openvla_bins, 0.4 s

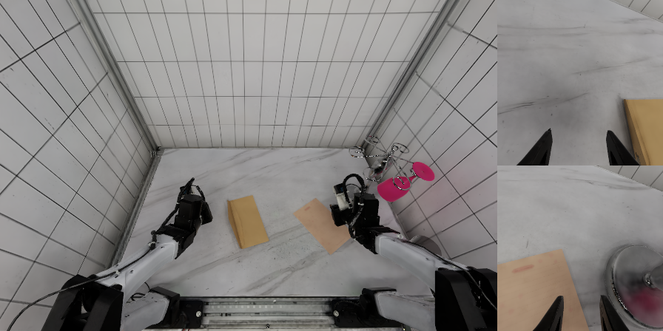R 349 159 798, -4 -18 98, 95 -31 -2, 34. L -185 169 779, -1 -13 99, 95 -32 -3, 50. Camera 800, 0 -65 -76

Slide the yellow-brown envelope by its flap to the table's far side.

133 155 109 80 123 13 90 180 135 107 113 160 112 135
